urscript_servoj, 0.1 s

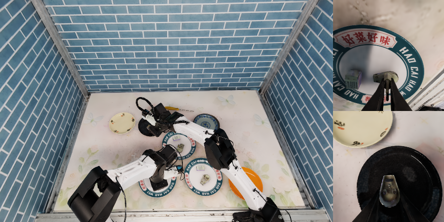R joints 39 151 131 -36 -6 -10, 487 107 19, 36 44 -82, 77 -64 -1, 36. L joints -47 97 57 -50 0 28, 189 98 27, 0 -1 -100, -97 -24 0, 12. Camera -78 74 899, 61 -5 -79, -10 -99 -1
servoj([0.6799, 2.6421, 2.2946, -0.6238, -0.1127, -0.1684]) # right
rq_move(156) # right
servoj([-0.8216, 1.6887, 0.9969, -0.8650, 0.0059, 0.4958]) # left
rq_move(221) # left

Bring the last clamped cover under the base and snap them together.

servoj([0.6780, 2.6417, 2.2987, -0.6152, -0.1145, -0.1695]) # right
rq_move(169) # right
servoj([-0.8212, 1.6793, 1.0135, -0.9151, 0.0064, 0.4963]) # left
rq_move(255) # left
